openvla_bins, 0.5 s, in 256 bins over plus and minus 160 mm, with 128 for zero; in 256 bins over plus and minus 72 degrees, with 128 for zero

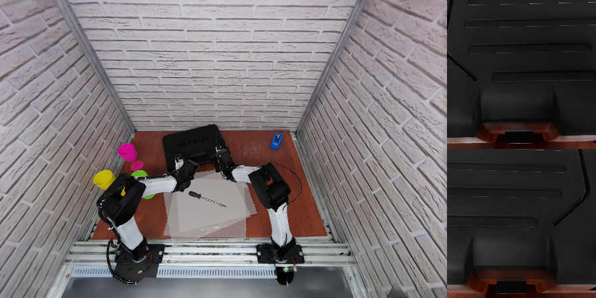R -20 71 1029, -26 -18 95, 95 -25 21, 40. L -231 127 972, -27 -15 95, 94 -24 23, 40. Camera 891, 1 -63 -78

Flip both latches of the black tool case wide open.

137 144 133 150 125 135 91 135 138 136 150 125 139 91
